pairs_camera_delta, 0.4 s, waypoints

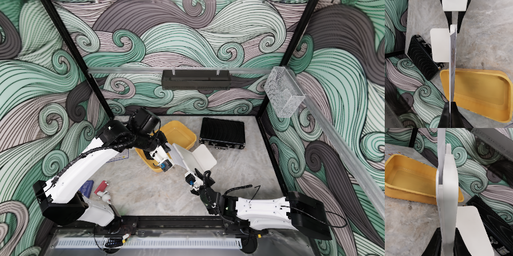R 13 209 747, -40 -58 71, 75 -65 -11, 14. L -103 89 656, 49 32 81, -71 68 16, 1. Camera 888, 0 -64 -76

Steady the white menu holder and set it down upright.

R: position x=+0 y=+0 z=+0 rotation rx=+0.0 ry=+0.1 rz=-0.2 grip=-14 | L: position x=+30 y=+25 z=+60 rotation rx=-2.1 ry=-2.7 rz=+1.6 grip=-1
